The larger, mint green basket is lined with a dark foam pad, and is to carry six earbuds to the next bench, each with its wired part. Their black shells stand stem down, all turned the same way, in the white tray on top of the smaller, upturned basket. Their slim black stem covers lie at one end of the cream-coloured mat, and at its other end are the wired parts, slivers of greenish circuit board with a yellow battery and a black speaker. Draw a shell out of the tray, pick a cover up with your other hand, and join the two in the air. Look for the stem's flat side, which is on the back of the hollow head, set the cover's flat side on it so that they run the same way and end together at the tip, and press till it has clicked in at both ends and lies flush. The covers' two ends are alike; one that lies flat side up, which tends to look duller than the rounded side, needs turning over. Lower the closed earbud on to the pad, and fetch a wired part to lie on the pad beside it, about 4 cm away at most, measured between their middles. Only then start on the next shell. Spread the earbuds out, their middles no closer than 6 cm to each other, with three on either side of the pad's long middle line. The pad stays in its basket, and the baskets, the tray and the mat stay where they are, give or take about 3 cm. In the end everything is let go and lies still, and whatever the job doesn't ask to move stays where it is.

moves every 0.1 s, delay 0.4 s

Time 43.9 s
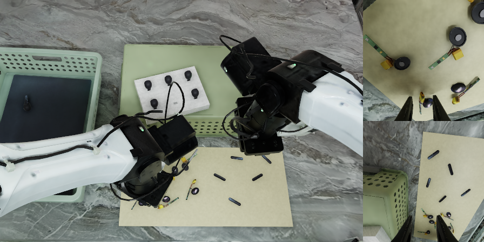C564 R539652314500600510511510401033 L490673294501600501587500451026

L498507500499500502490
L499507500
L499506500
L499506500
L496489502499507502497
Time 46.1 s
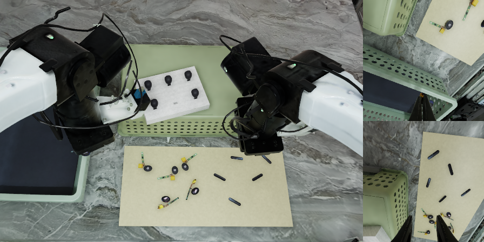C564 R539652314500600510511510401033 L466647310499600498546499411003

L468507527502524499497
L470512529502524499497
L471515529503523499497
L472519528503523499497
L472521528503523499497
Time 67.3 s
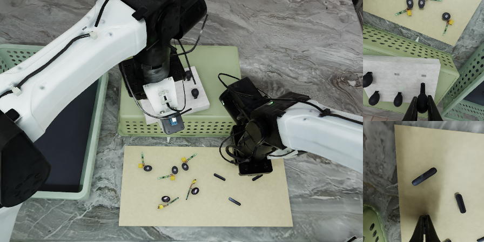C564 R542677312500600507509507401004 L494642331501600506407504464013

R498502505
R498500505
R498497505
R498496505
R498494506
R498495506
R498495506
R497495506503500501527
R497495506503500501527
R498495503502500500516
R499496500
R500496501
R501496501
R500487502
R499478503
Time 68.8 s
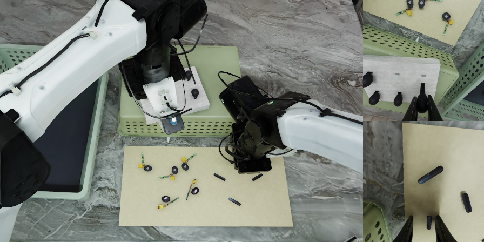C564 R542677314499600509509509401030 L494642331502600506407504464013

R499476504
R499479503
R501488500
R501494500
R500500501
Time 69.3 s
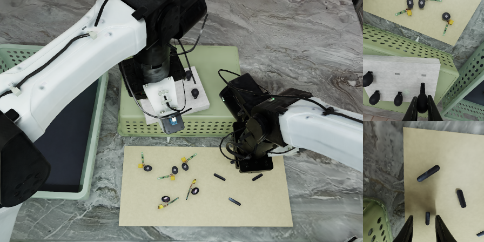C564 R542674313500600508509508401030 L494642331502600506407504464013

R499503503
R499506504
R499509504
R499512503
R500514501
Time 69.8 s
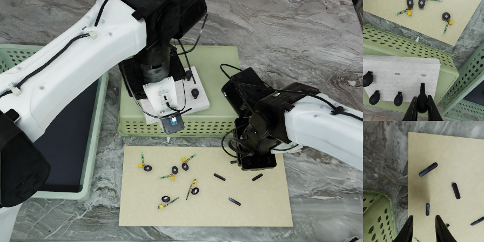C564 R542671313500600508509508401030 L494642331502600506407504464013

R500513501
R500512501
R501510501
R501509500
R501509499
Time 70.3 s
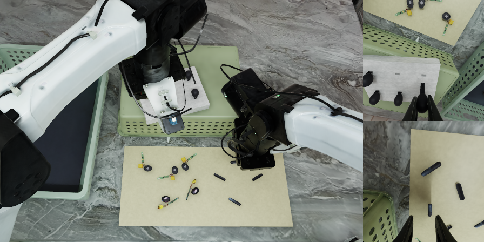C564 R542672314499600510509510401030 L494642331502600506407504464013

R501509499
R501508499
R500504500
R500501501
hold
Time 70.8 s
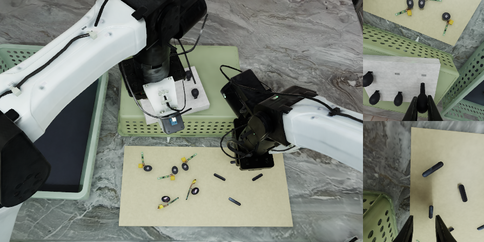C564 R542673314499600510509510401030 L494642331502600506407504464013

hold
hold
hold
R498501494494501500500
R497501490489501500500
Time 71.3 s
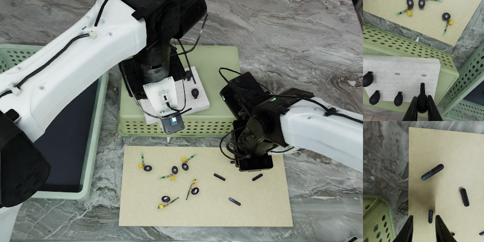C564 R542674314500599510509510401030 L494642331502600506407504464013

R496501490488501501500
R495496494492501502500
R495494496495501502500
R496496497497500502500
R496497499498500502500
R496500499498500502500
R496503499498500502500
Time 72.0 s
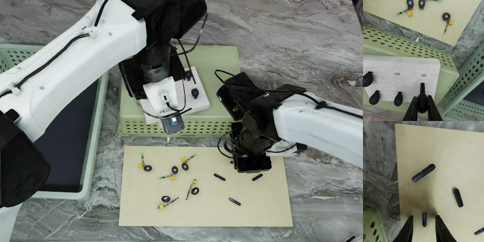C564 R542676312501600502508502400030 L494642331502600506407504464013

R496504499498500502500
R496505500
R496506499499500503500
R497505499
R497504498
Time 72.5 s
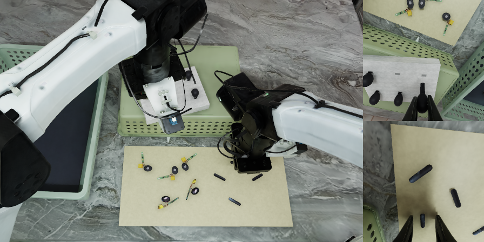C564 R542677311502600501508500400030 L494642331502600506407504464013

R497504498
R496504497
R496504498
R496504498
R497504498
R496504498
R496504498499500503476
R496504498498500503476
R497503498499500502488
R498503499
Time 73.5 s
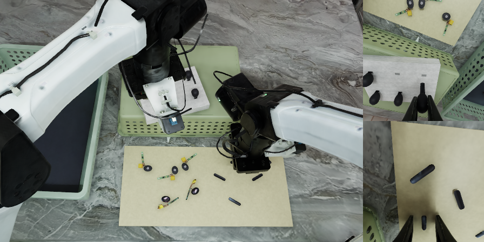C564 R541677312502600501508501400030 L494642331502600506407504464013

R497503498
R497503499
R497503499
R497503499
R497503499
R497502499
R497503499
R498503499
R498503499
R497502499
R497500498
R497497498
R497496499
R497495499
R498495499
R498495499
R497495499499500502526
R497495499499500502526
R497495498499500502515
R499495499
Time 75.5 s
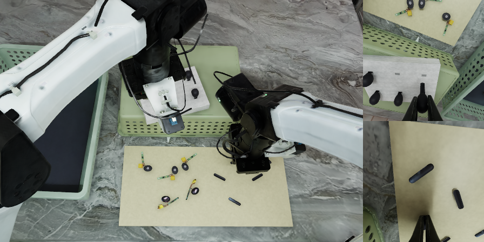C564 R541677311501600500508500400005 L494642331502600506407504464013

R499495500
R500495500
R499486501
R499477502
R499476503
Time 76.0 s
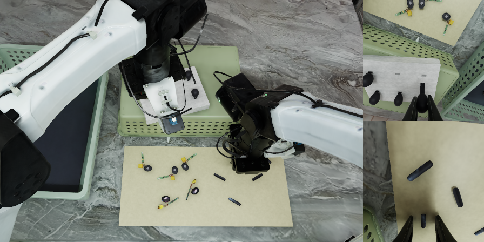C564 R541677311500600499508499400030 L494642331502600506407504464013

R500480502
R502489499
R502495499
R501501500
R499504502
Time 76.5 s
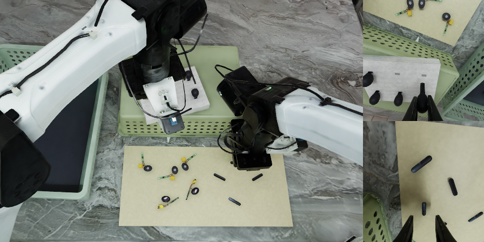C564 R540672311499600500508500400030 L494642331502600506407504464013

R499507502
R499509503
R500512502
R501515500
R501514500
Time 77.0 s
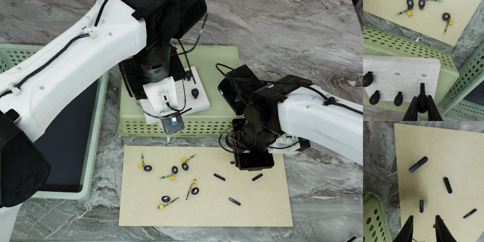C564 R541671310499600498508498400030 L494642331502600506407504464013

R501512500
R500510501
R501510500
R502510499
R502509499
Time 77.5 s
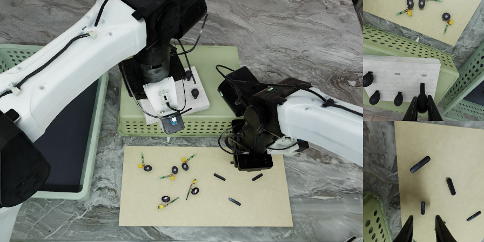C564 R540672311499600500508500400030 L494642331502600506407504464013

R502508499
R501504500
R500502501
hold
hold
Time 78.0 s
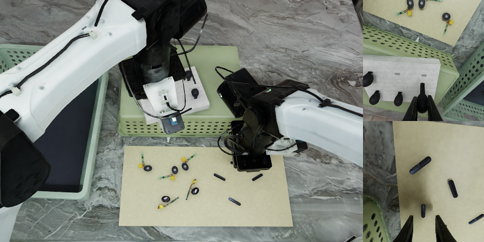C564 R540674311499600499508499400030 L494642331502600506407504464013

hold
hold
R502503499500501499500
R502506499
R502506499500502499500
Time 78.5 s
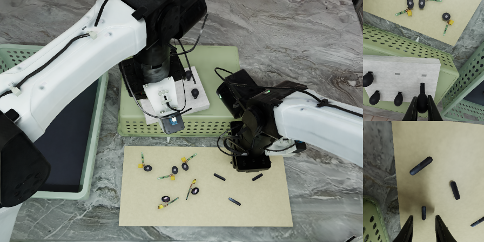C564 R540675311499600500508500400030 L494642331502600506407504464013

R501506500
R500507502
R500505502
R501504502
R501503502
R501504502
R500503502
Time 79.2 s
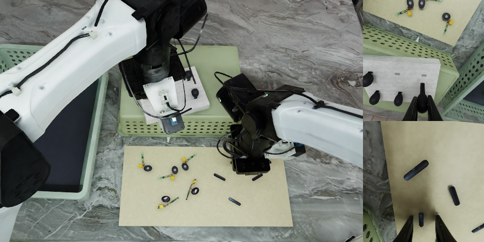C564 R541677310499600499507499400030 L494642331502600506407504464013

R500503502
R500503502
R501503502501501500476
R500503502501501500476
R501503499499501499489
R502501499
R502501499
R502501498
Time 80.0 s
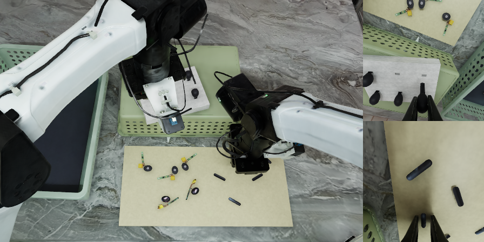C564 R540677311499600500507500400005 L494642331502600506407504464013

R502501499
R501501499
R502501499
R502501499
R502501498
R502501498
R502501499
R502501499
R501498498499499500500 L500491499502500498490
R501494499500498501500 L499481499504500496490
R501489498500496502500 L504482494503495491490
R501483498500494504500 L509483489502489486490
R500477498501492505500 L513488485500484482490
R498471498502491507500 L517492485499481479490
R496469498502490508500 L520496487498479477490
R495468498502490508500 L523498489498479476490
R494468498502490508500 L525496490498478475490
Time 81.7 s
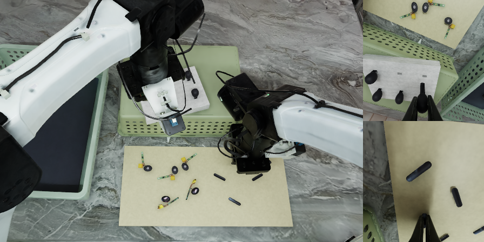C564 R541677311498600499508500400005 L494640329506600506409508460013

R493466500503490508500 L527495491499478474490
R493466500503490509500 L528493491499478474490
R493466500503489509500 L529492491499479473490
R493466499503489509500 L530491491499479473490
R493466499504489509500 L530491491499479472490
